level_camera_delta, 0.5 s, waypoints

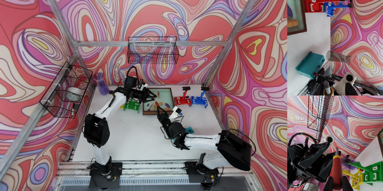R 92 637 422, -36 -13 92, 28 93 24, 13. L 62 614 491, 92 40 6, 40 -92 4, 26. Camera 885, -1 77 64, 100 1 0

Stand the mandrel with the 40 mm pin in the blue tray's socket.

R500502500499500499495 L498508504500498502499
